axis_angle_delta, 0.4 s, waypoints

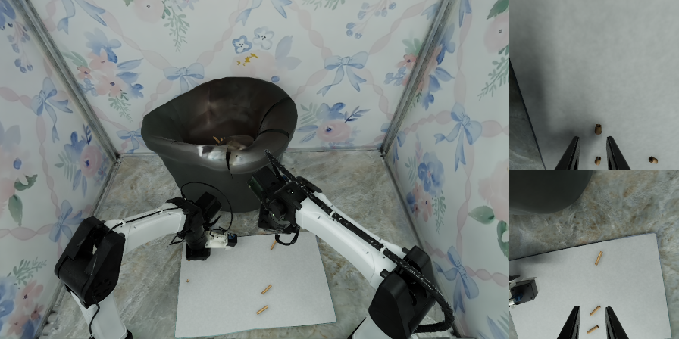R 288 -101 187, 33 7 -94, -12 -99 -12, 24. L 278 128 30, 1 -1 -100, -100 -8 -1, 25. Camera -115 -73 876, 66 3 -75, 0 -100 -4

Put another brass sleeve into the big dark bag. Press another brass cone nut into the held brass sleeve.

right position: 0.3 0.0 -6.3; rotation: -0.01 0.67 -0.74 15.4; gripper: 2.5
left position: -0.5 0.3 -1.4; rotation: 0.59 0.68 -0.44 1.1; gripper: 2.5
